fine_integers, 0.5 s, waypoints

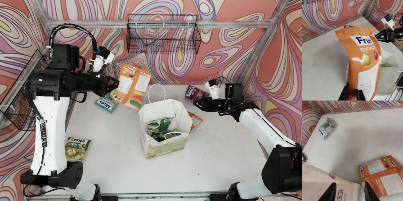R 396 -179 225, 55 63 -55, 37 -77 -52, 36. L 314 177 449, 51 -65 -55, -65 -72 24, 10. Camera -124 60 880, 64 -1 -77, -2 -100 0
39642,-17949,22504,-22924,-2194,-8997,3561,31450,17741,44928,22691,-7183,10532,1009

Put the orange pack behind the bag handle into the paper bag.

38711,-19504,18744,-21825,1493,-8035,3680,25096,11446,45528,22213,-11682,10334,704
